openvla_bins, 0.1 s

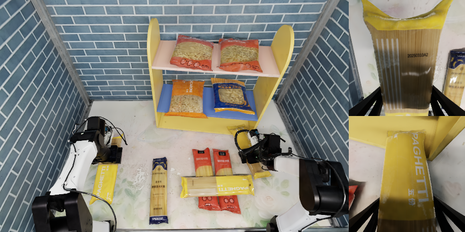R 367 177 977, -12 2 99, 98 -15 13, 91. L -271 182 835, 0 44 90, 100 -2 1, 79. Camera 882, -1 -64 -77

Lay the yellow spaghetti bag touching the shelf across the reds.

128 128 128 128 128 128 255 128 128 128 128 128 128 190
